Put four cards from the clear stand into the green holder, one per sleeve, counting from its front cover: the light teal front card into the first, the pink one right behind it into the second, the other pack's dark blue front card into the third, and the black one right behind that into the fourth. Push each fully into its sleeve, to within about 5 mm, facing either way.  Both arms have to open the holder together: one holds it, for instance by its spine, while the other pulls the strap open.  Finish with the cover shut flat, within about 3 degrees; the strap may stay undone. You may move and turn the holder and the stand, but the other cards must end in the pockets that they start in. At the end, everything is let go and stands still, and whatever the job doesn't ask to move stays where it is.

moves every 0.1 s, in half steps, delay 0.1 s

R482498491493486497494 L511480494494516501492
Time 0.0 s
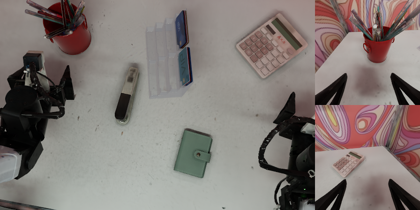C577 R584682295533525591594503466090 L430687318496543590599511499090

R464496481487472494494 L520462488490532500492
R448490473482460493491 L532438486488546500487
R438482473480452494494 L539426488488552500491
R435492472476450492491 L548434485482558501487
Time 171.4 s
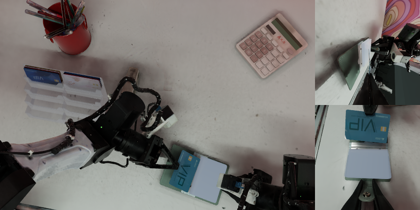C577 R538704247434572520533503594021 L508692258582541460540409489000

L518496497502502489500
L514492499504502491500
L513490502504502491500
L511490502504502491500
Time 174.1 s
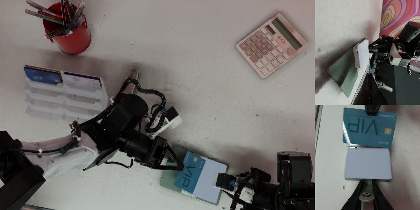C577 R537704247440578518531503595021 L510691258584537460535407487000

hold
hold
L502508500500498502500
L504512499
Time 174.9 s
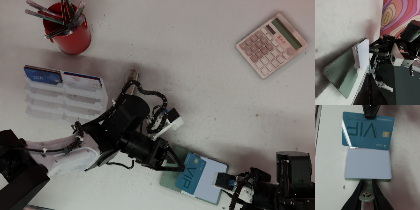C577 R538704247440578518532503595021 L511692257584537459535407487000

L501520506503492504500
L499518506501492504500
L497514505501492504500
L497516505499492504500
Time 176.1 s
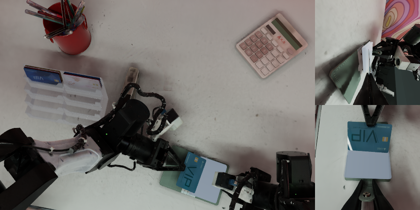C577 R538704247440578518532504595021 L512695258585539463537408488000

hold
L500502500
L502504498
L502508498
L501510496
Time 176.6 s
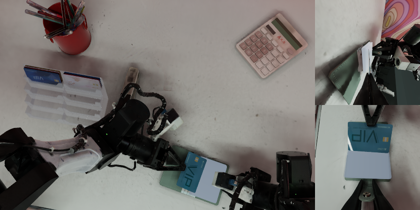C577 R538704247440578518532504595021 L512696258585538463536408488000

L500508498
L500506498
L498504498
L498504498
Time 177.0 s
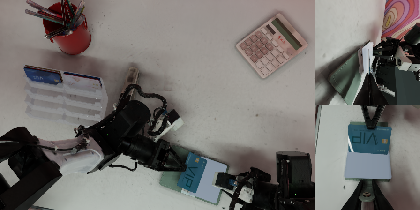C577 R538704247440578518532504595021 L512696258585538463536408487000

L498504498
L498504498
L498504498
L498504498
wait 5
L500502500
L500504500
L500504500
hold
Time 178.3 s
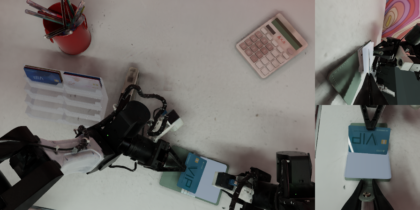C577 R538704247440578518532504595021 L512697258585538463536408487000

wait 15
L496498501
L492492502
L488492502
L483490505
L484490501
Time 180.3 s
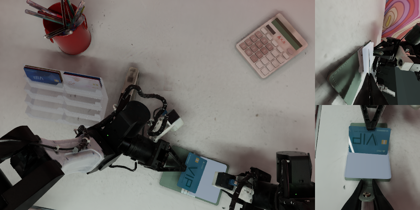C577 R538704247440578518532504595021 L512697258585538463536407487000

L486490501
L488492500
L490494500
L490496500
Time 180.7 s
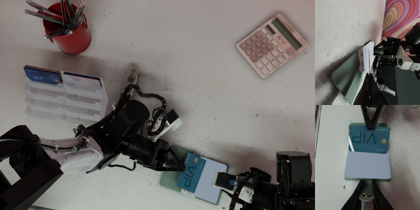C577 R538704247440578518532504595021 L511697258585538462535407487000

L490498500
L490496500
L490498500
L490498500
L490496500
L492496500
L494496499
L498496500
hold
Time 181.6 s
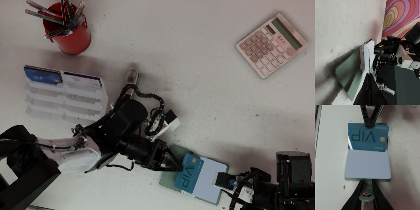C577 R538704247440578518532504595021 L510698257584539462537408489000

L508488509505500495500
L510482510509500492500
L512482510509500492500
L510484510509500492500
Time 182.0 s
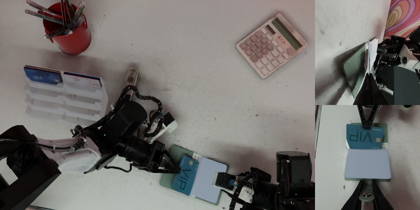C577 R538704247440578518532504595021 L509699256583540461540409491000

L510484508507502493500
L510488508507502493500
L509490506505502495500
L505492505
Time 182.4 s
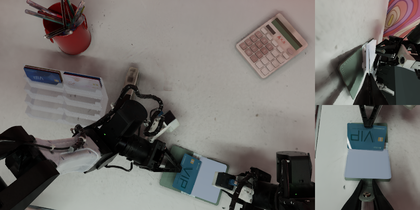C577 R538704247440578518532504595021 L510698257584539462538408488000

L502496502
hold
hold
hold
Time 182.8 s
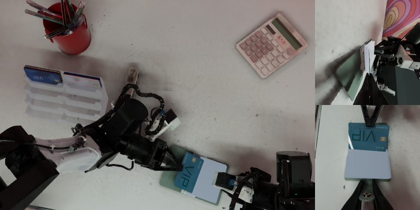C577 R538704247440578518532504595021 L510697258584539462537408487000

L498500500
L498502502
hold
L498502498
L497504494
L497506493
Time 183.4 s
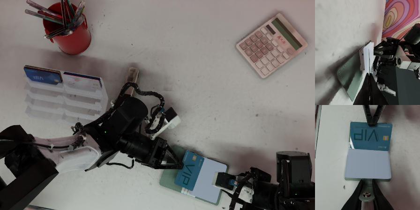C577 R538704247440578518532504595021 L510696259584539463536408486000

L497506493
L497504494
L497504494
L497504494
L497504496
L498504498
L498504498
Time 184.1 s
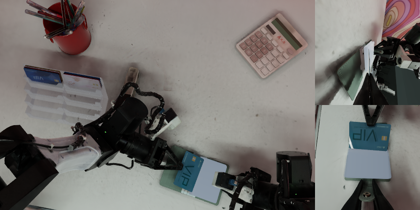C577 R538704247440578518532504595021 L510697258584539462537408487000

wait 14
L500504498
L500506498
L500506498
hold
hold
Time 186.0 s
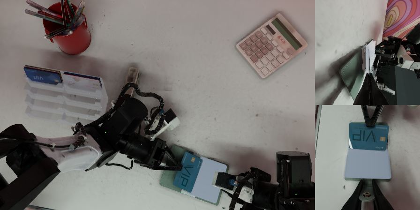C577 R538704247440578518532504595021 L510698258584539462537408488000

L502498502
L502498502
L502498502
L502496502
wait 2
L502496502
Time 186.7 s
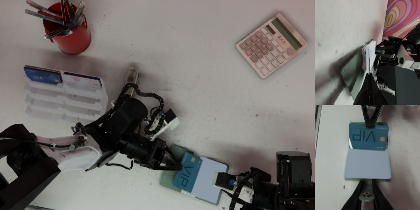C577 R538704247440578518532504595021 L510698258584539462537408487000

L502496502
L502496502
L502496502
L502496502
L502496502
L502496502
L502496502
L502496502
L502496502
L502496502
hold
L500496502
L500496502
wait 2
L502496502
L502496502
L502496502
hold
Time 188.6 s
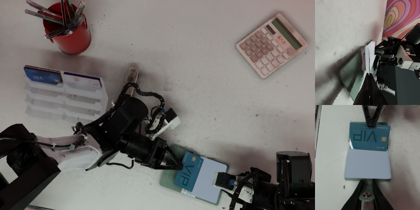C577 R538704247440578518532504595021 L510697259584539462537408487000

hold
hold
L500500498
L501498496
L502498498
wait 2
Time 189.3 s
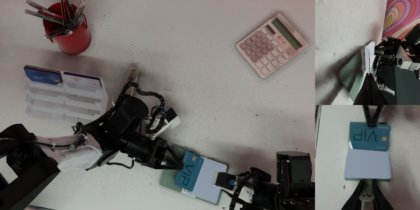C577 R538704247440578518532504595021 L510697259584539462537408487000

hold
L502500500
L504500497
L504500497
L504500499
hold
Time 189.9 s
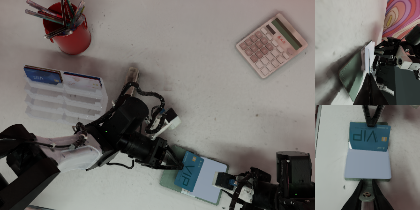C577 R538704247440578518532504595021 L510697258584539462537408488000

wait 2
L504500499
L506500499
L504500501
hold
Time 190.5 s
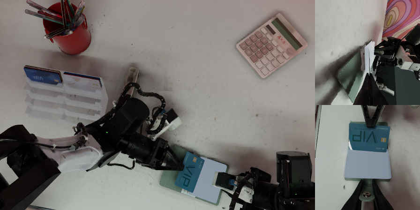C577 R538704247440578518532504595021 L511697258584539462537408488000

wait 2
L504496499
L504492499
L508488498
L509484496
L511480496
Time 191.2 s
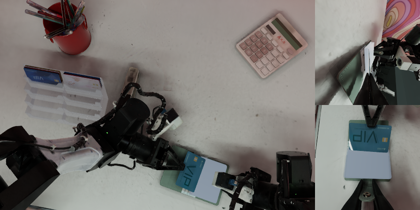C577 R538704247440578517532504595021 L511696258584539463537408488000

L513478495
L515478495
L516478497498504498500
L516480497
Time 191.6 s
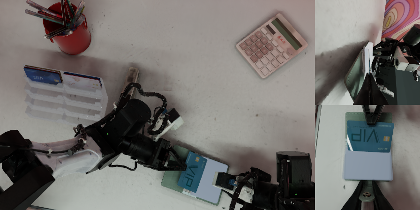C577 R538704247440578517532504595021 L512694258584540463538408488000

L514482497
L511484496
L511484496
L511484496
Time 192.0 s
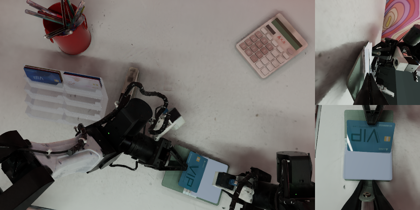C577 R538704247440578517533504594021 L513694258584540463538408488000

L511484496
L509484496
L509486496
L509486496
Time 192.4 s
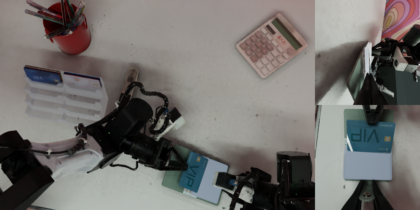C577 R538704247440578517533504594021 L513694258584540463538408488000

L509486496
L509482496
L509478496
L509476496
L509474496
L509478496
L507482497
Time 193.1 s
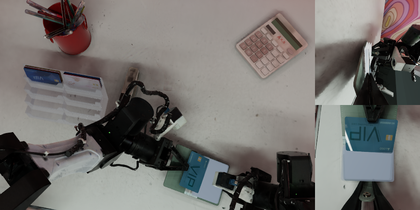C577 R538704247440578517533504594021 L513692258584540463538408488000

L506488497
L506488497
L506488497
L506490497
L506490497
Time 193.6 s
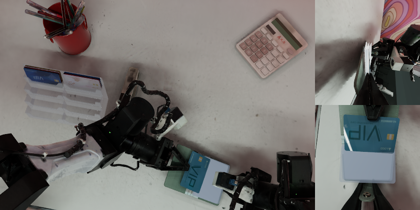C577 R538704247440578517533504594021 L514692258584539463538408488000

L504490497
L504490497
L505492495502502498500
L505492495502500498500
L507494493502498498500
L506498491504496497500
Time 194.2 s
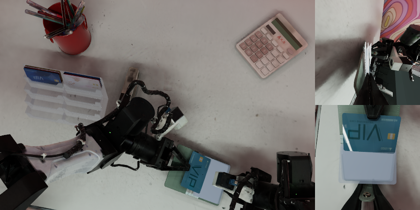C577 R538704247441578517533504594021 L514691258584539463538408488000

L504502491504494497500
L502504491506492497500
L505504493504494497500
L509506492
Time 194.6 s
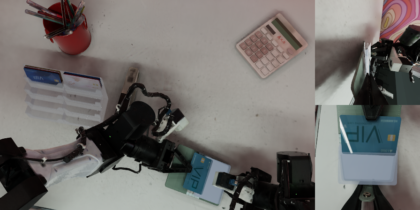C577 R538704247441578517533504594021 L515691257585539465537408488000

L511508492
L513510491
L511508494
L509508494
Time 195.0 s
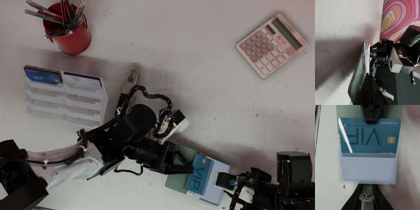C577 R538704247441579517533504594021 L516691256585540466538408488000

L507508495
L507508495
L507508495
L507508495
L507508495
L507508495
L511510494
L515512493
L518514490
L522516490
L526518489
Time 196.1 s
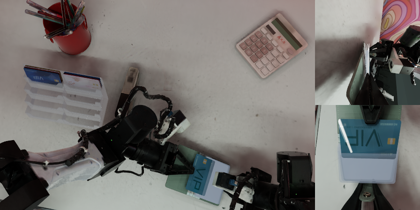C577 R538704247441579517532504595021 L516691256585540466538408488000

L528520488
L525516491
L516512497
L509508502
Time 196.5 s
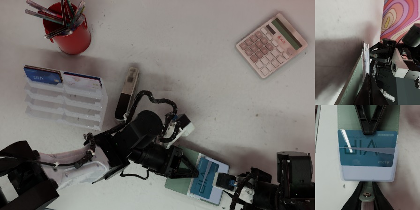C577 R538704247441579517532503595021 L519692254585540466538408488000

L509508502
L509508502
L509508502
L509508502
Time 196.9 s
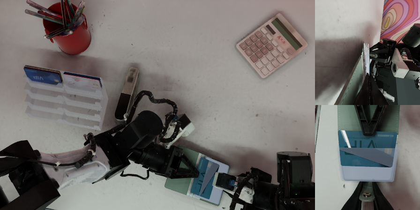C577 R538704247441579517532503595021 L519692254585540466538408488000

L507508503
L507506503
L507506503
L510510500
